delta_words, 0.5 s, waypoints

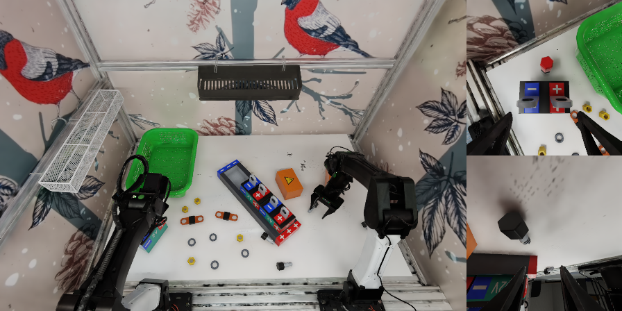R 326 829 409, -31 90 -31, 71 0 -70, 46. L -298 732 328, -45 86 23, 46 1 89, 90. Camera 887, 0 77 64, 100 0 0

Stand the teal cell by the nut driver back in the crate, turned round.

R close 1 L left 16 down 40 away 7 cw 1 open 1
